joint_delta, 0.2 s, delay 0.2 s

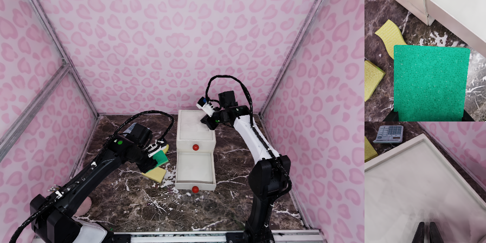R joints 12 113 112 -50 -25 -32, 487 -127 238, 45 54 -71, 79 -61 3, 8. L joints -30 85 81 -64 5 25, 285 123 198, 26 -24 -93, -81 -57 -8, 56. Camera -78 -12 896, 65 -1 -76, -1 -100 0

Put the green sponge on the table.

R498514490476520503499 L607436434505479459494
